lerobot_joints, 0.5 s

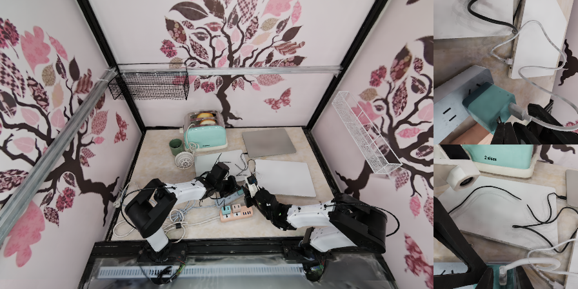R joints 55 82 18 37 26 12, 257 -66 97, 82 41 -41, 45 -89 1, 23. L joints -43 96 48 4 23 -66, 255 -34 90, 20 -73 -65, 11 -64 76, 0. Camera -125 70 883, 64 0 -77, -1 -100 -1
{"right_j1.pos": 55.0, "right_j2.pos": 81.6, "right_j3.pos": 17.5, "right_j4.pos": 37.1, "right_j5.pos": 25.8, "right_j6.pos": 11.7, "right_grip.pos": 24, "left_j1.pos": -43.3, "left_j2.pos": 95.8, "left_j3.pos": 47.8, "left_j4.pos": 3.8, "left_j5.pos": 23.2, "left_j6.pos": -66.2, "left_grip.pos": 0}

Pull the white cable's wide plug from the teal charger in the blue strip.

{"right_j1.pos": 54.2, "right_j2.pos": 84.4, "right_j3.pos": 18.7, "right_j4.pos": 38.0, "right_j5.pos": 25.0, "right_j6.pos": 11.9, "right_grip.pos": 23, "left_j1.pos": -43.3, "left_j2.pos": 97.0, "left_j3.pos": 46.8, "left_j4.pos": 6.7, "left_j5.pos": 23.8, "left_j6.pos": -65.6, "left_grip.pos": 0}
